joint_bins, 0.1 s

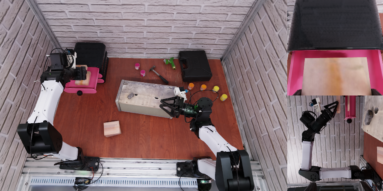R joints 9 71 27 43 -70 91, 261 -107 237, 20 98 -1, -3 0 -100, 47. L joints 8 89 81 -39 4 4, 431 348 227, 68 2 -73, 3 -100 0, 72. Camera -94 -28 961, 48 2 -88, 6 -100 1

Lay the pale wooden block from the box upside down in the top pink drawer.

128 128 128 128 128 128 137 128 128 125 133 127 128 158
